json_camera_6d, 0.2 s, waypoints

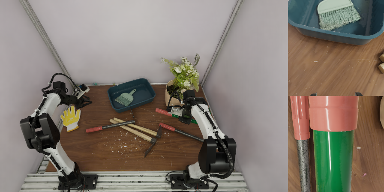R 243 141 852, 2 43 90, 38 -84 39, 22. L -367 31 914, 63 8 77, 58 61 -54, 35. Camera 883, -1 -65 -76
{"right": {"position": [0.243, 0.141, 0.852], "rotation": [-0.925, -0.334, 0.180, 0.379, -0.838, 0.392], "gripper": 0.022}, "left": {"position": [-0.367, 0.031, 0.914], "rotation": [0.511, -0.790, -0.338, 0.581, 0.608, -0.541], "gripper": 0.035}}

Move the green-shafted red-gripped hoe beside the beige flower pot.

{"right": {"position": [0.254, 0.151, 0.896], "rotation": [-0.931, -0.329, 0.156, 0.362, -0.882, 0.301], "gripper": 0.000}, "left": {"position": [-0.367, 0.032, 0.914], "rotation": [0.516, -0.787, -0.338, 0.581, 0.611, -0.538], "gripper": 0.036}}
